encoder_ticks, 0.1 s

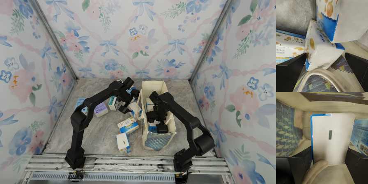R joints 28 90 72 -79 -5 -66, 208 -182 133, -15 2 -99, 99 6 -14, 52. L joints -36 120 107 -60 22 -94, 346 -20 132, 0 -46 -89, 82 -51 27, 86. Camera -126 -51 867, 63 1 -77, 3 -100 1
2365,3073,2870,1148,1990,1297,52,1643,3417,3264,1369,2295,983,86

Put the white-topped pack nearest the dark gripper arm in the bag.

2365,3073,2870,1148,1990,1297,11,1643,3420,3234,1402,2296,984,86
